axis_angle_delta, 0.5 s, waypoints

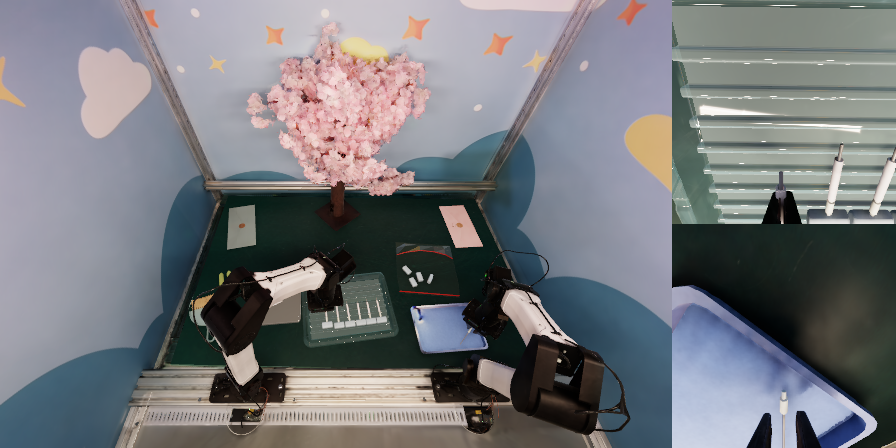R 153 -357 33, -1 0 -100, -71 -70 1, 18. L 214 97 39, -1 0 -100, 14 -99 -1, 4. Camera -128 66 883, 63 0 -77, 0 -100 0

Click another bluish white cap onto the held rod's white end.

right position: -0.1 0.0 0.0; gripper: 1.7
left position: 0.0 -0.3 -1.7; rotation: -0.90 -0.43 -0.06 0.5; gripper: 0.1
